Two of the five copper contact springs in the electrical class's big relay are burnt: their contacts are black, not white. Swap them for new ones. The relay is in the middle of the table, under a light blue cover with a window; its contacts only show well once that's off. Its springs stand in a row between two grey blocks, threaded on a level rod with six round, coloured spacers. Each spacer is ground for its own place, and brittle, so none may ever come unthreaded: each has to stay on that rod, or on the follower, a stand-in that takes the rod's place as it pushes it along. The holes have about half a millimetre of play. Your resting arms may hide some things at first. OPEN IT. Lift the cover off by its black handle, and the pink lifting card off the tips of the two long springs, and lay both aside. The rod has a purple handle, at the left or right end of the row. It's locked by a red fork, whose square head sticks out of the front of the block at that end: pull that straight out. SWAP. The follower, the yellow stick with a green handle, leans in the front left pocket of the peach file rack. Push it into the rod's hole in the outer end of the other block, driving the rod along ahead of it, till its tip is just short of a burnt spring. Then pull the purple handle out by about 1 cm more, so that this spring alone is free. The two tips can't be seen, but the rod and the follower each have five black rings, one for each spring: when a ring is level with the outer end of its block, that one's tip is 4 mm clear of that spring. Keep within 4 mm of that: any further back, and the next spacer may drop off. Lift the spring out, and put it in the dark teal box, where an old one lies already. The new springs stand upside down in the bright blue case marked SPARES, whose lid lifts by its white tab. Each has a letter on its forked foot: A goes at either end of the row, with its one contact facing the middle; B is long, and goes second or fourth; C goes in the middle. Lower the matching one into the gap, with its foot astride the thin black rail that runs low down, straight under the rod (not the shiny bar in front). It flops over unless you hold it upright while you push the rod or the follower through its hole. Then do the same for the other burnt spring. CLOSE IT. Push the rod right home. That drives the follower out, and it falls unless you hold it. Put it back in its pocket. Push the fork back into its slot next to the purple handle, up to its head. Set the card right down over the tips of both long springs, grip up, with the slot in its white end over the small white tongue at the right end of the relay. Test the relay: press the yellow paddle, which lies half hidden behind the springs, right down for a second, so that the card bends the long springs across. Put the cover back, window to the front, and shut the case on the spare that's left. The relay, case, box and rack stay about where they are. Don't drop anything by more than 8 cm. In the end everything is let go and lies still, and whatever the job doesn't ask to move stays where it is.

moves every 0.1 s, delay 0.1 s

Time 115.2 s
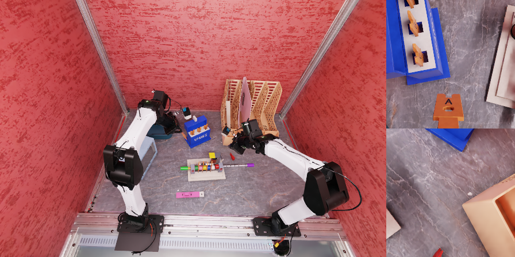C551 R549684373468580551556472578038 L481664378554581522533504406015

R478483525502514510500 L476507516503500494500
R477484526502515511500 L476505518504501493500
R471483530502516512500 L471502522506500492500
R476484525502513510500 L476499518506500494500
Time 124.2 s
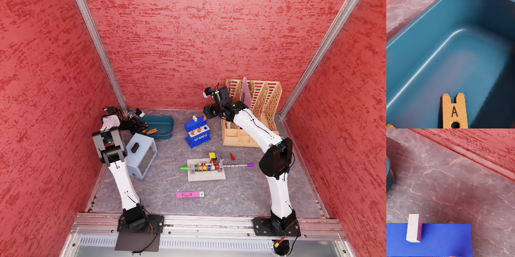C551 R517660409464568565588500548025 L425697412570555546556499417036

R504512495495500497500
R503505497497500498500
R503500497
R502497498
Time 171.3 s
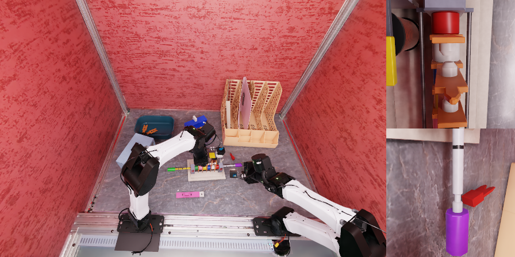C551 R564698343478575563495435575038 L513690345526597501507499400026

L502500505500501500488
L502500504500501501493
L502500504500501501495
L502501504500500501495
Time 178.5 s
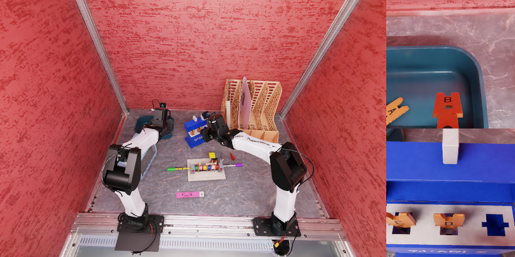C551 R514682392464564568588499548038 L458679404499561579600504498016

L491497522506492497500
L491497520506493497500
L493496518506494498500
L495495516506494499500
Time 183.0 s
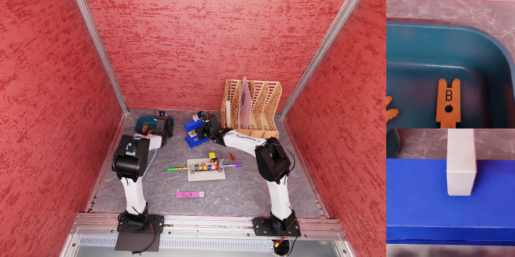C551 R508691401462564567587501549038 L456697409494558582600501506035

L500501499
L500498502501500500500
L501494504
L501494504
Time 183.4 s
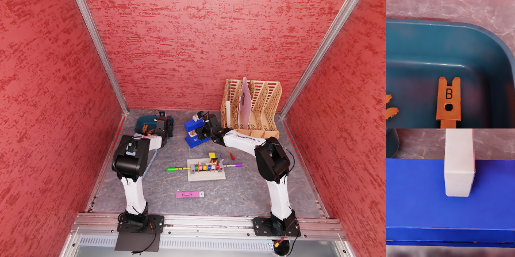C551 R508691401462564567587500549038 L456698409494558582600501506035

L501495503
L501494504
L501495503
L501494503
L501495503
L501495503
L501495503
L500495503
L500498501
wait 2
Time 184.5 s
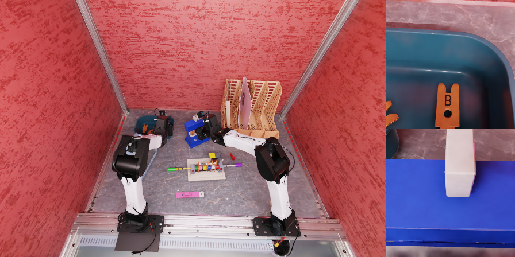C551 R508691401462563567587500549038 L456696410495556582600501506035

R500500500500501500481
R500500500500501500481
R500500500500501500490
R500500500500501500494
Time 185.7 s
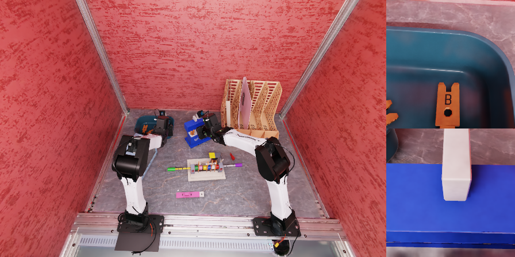C551 R508690401463565567587500549025 L456697410495557582600501506035

R504457493
R505452493
R505448493
R505446493
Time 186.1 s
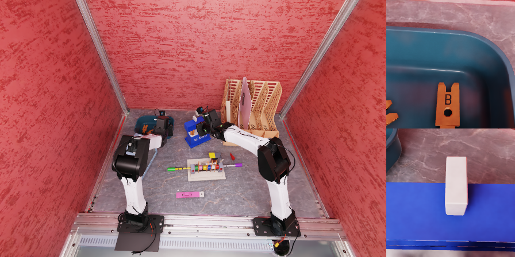C551 R508683401464566566587500549025 L456697410495557582600501506035

R505445492
R505444492500500500500
R504443494501500501500
R502444497502500502500
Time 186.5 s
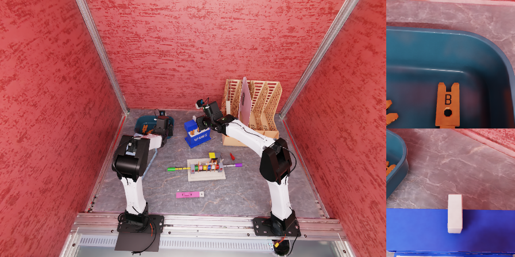C551 R507670402463565567587500549025 L456697410495557582600501506035

R503465495
R505486493
R506503493496500497500
R505506493496500497500
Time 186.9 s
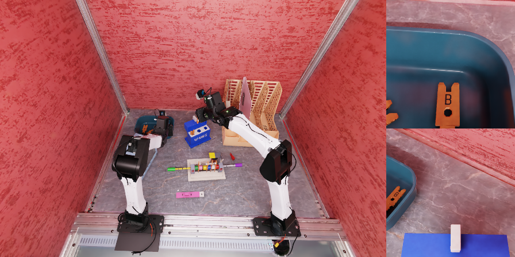C551 R506657403461561569587501549025 L456697410495557582600501506035

R504502495
R503500496
R502498497
R501497498
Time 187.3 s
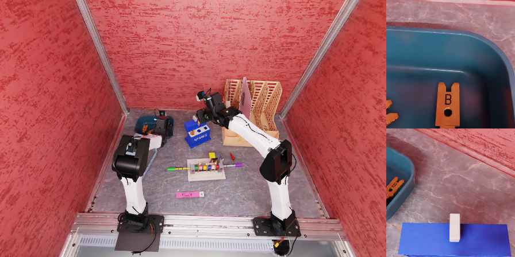C551 R507659402463564567587500549025 L456697410495557582600501506035

R501496499
R500495500
R500495500
R500495500
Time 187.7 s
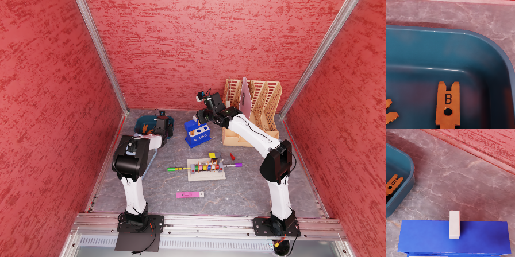C551 R507659402463565567587500549025 L456697410494557582600501506035

R500497500
R500497500
R500497500
R500497500
R500497500
R500497500
R500497500
R500497500
R500497500
R500497500
R500498500
R500498500
R500498500
R500493495496500504500 L503486493
R500489490492500507500 L505473486499502500500
R501490490491501507500 L505471486
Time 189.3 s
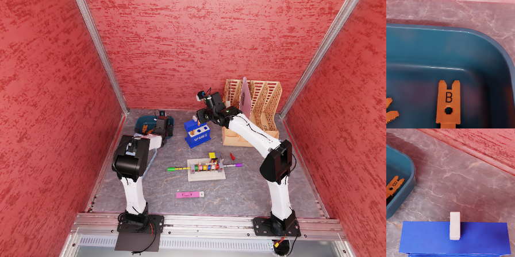C551 R507657401461564566587503549025 L455697408494559581600502506035

R503490488488501508500 L511461488503507500500
R504492485485501509500 L519461488505512500500
R504492484484501510500 L523465487505514501500
R504495482481501511500 L526468488508519502500
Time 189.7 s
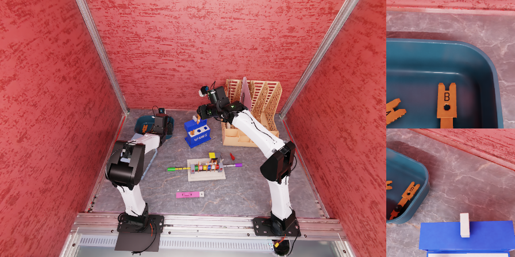C551 R508649399455564562587516546025 L458685405499555583600501501035

R504499479477501513500 L528470491512522504500
R503499478475501515500 L529472491515524505500
R502502478474501515500 L531468492518526506500
R502502476474501516500 L532463491521526506500
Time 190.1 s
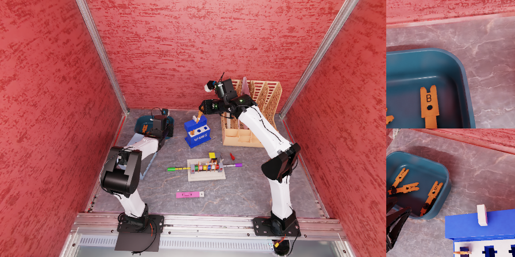C551 R510642395447565555584534542025 L462682401510551586599505485035

R501500475474500517500 L532458490523526506500
R500505476474500517500 L531457487523526507500
R500502477475500518500 L531458485524526507500
R500501476476500518500 L530459482524525508500
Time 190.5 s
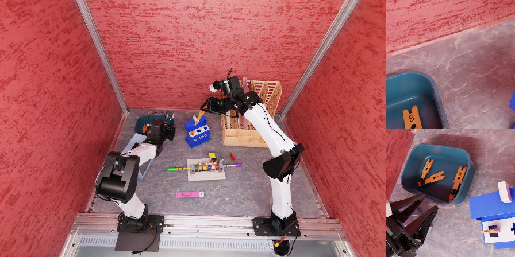C551 R511640391437564543578555531025 L469677397527539588593514465035

R500501477477499519500 L529460480525524508500
R499504478477499519500 L528461477525523509500
R499505479478499519500 L527461476526523509500
R498506479478499520500 L526462473527523509500
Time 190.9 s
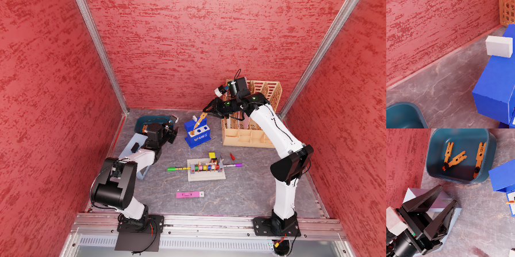C551 R513640385427560532567573515025 L475671391543526587582528451035

R498507479478499520500 L525463472527522509500
R499508480478499520500 L524465469527521509500
R499508480479499520500 L523465468528521510500
R499512481479499520500 L521466466528520510500
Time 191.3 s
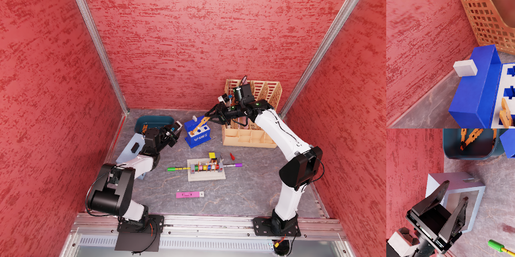C551 R515643379418552522553585497025 L480666383557514581569545444035

R499514481480499520500 L521468465529519510500
R499517486482499517500 L519470463529518510500
R499519490484499513500 L518472461529518510500
R498512495490499509500 L517474460529518509500
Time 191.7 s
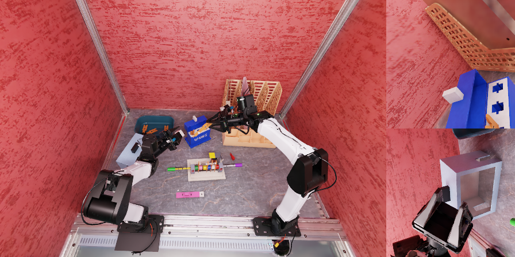C551 R516649374410542515538590478025 L484660374568503573555563446035

R498506496494498506500 L517475459529517509500
R498501496497498504500 L515478458529517510505
R499502495498498503500 L513480459528515509505
R499505495498498502500 L511482468523512507500
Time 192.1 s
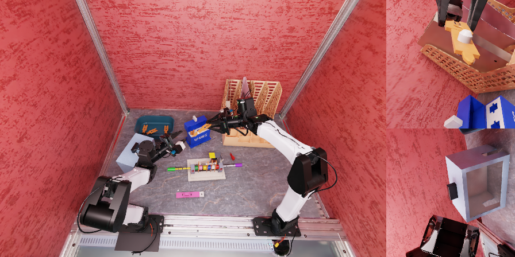C551 R515650374408537514533591474025 L488656361580492560540581457040

R500506494497498501500 L508487472520510506500
R500507496497498500500 L507490475518508506500
R500505497 L505492476516507505500
R500505498 L504492481513506504500
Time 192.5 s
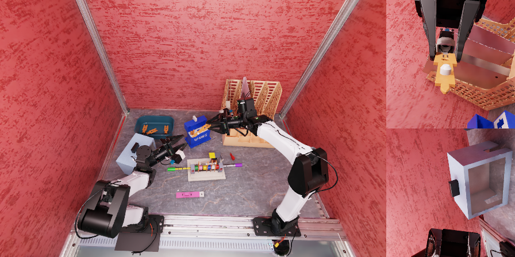C551 R515650373407536513532591474025 L489655355584488553534588466040

R500505499 L506492490509504502500
R500505499 L508494497506503501500
R501504500 L509495500503502501500
R501504500 L510497504
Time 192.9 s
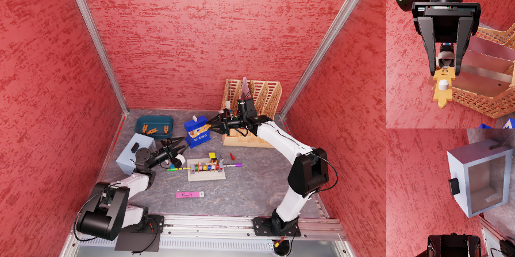C551 R515650373407536512532591473025 L491654352586486549531591472040

R500503500 L509496506
R500503500 L508495508
R500502501 L506494507
R500502501 L504493506
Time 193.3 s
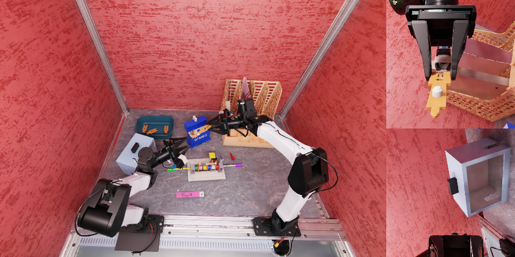C551 R515651373408536512532591472025 L493654353587487548530591472040

L503494504
L502494504
L502494503
L503494503
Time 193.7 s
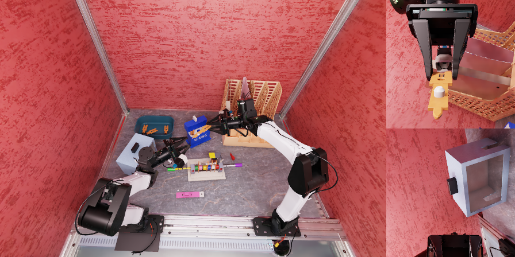C551 R515651373408536511532591473025 L493654353586486549530591472040

L502495503
L502498502
hold
hold
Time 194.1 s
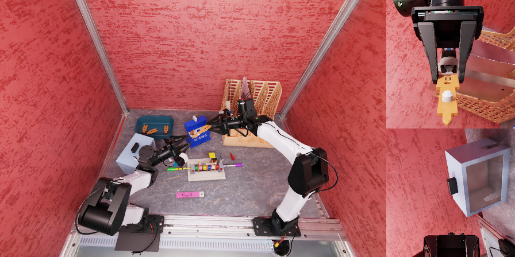C551 R515651373408536512532591473025 L494652354586486548530592473040

hold
hold
hold
L505500504499500500500
L510500508498500500500
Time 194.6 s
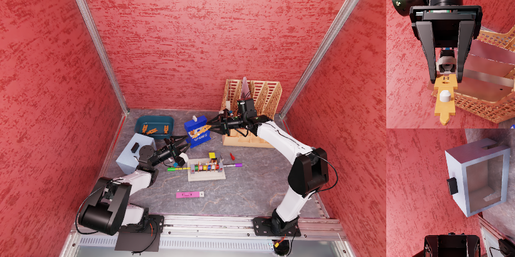C551 R515651373408536512532591473025 L494653354587486548530591473040

L509500508
L509500508
L508500507498499500500
L509500506
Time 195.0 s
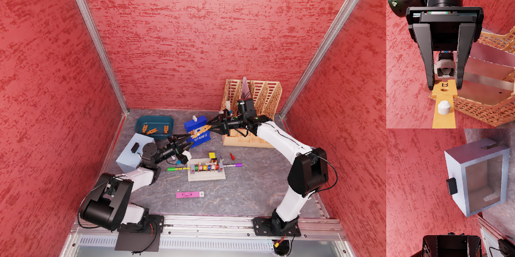C551 R515651373408536511532591473025 L498653356587487547530591471040

L510496506501499499500
L511493506502500499500
L508493505
L503493503503499499500
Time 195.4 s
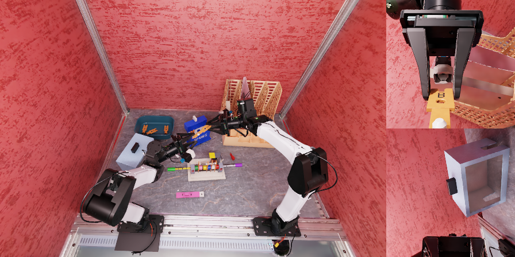C551 R515651373408536511532591473025 L501652358587487547530591470040

L500497501
hold
hold
L499498499
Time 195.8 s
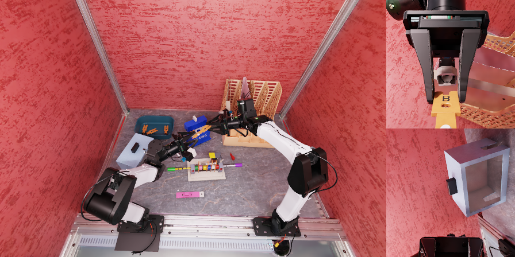C551 R515651373408536511532591473026 L502651359587486548530591471040

L499498499
L499499499
hold
L500500500
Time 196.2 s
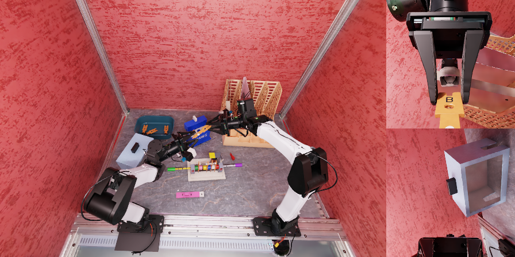C551 R515651373408536511532591473026 L502650359587485548531591473040

hold
L500502501499500500469
L500502501499500500469
L500501500499500500484
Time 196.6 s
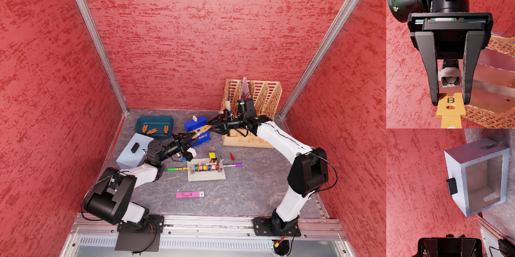C551 R515651373408536511532591473026 L502651359587485547531591473020

L500499501500500499494
L500499501500500499494
L500499500500500499495
L499499500
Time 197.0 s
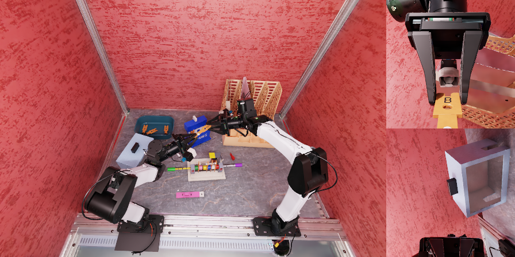C551 R515651373408536512532591473026 L502651359587485547531591473015

hold
R499500499500500500525 L500500500
R499500499500500500525 L500501500499500500490
R500500500500500500516
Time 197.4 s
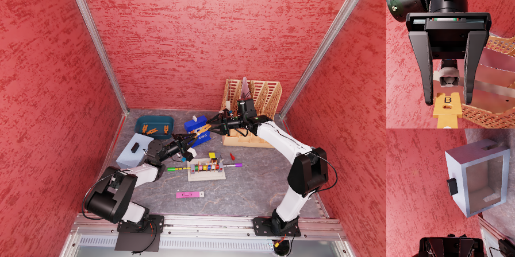C551 R515651373408536512532591473042 L502651359587485547531591473015

hold
hold
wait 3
R512496497
R524492493500499499500
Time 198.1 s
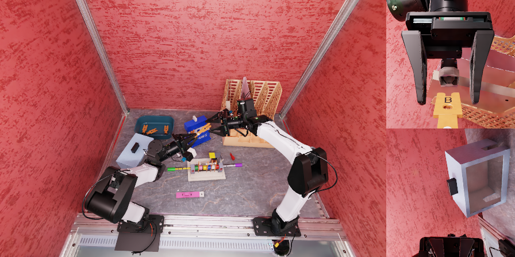C551 R515651373408536512532591473050 L502651359587485547531591472015

R535490491504497495500
R540486486509494493500
R531489482515490489500 L491501490498499502490
R523495479518486486500 L483504481496499503490
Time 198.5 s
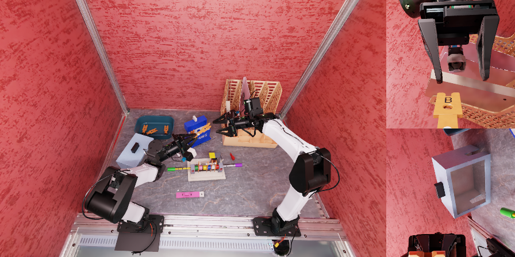C551 R526653374410542512538588473050 L502652359587486548530591471015

R518505478519484483500 L488490482492497506490
R518514479519484481500 L498478490488496509490
R519518481519484480500 L506479496481495512490
R519518481519485480500 L508488500476494514490
